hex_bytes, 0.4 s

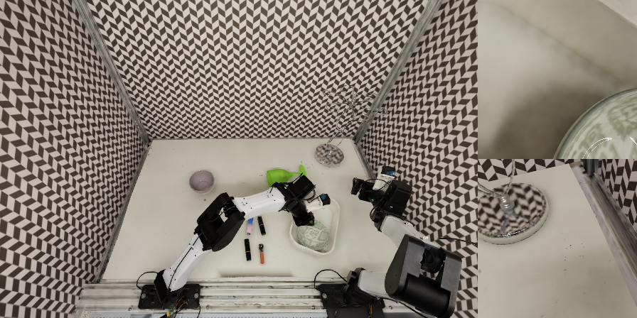R 497 739 474, 15 44 89, 97 11 -22, 94. L 266 821 355, 61 79 -12, 11 -23 -97, 21. Camera 876, -1 77 63, 100 2 0

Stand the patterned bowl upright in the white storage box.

80080080080080080000086881E54980A7EA7FEC40
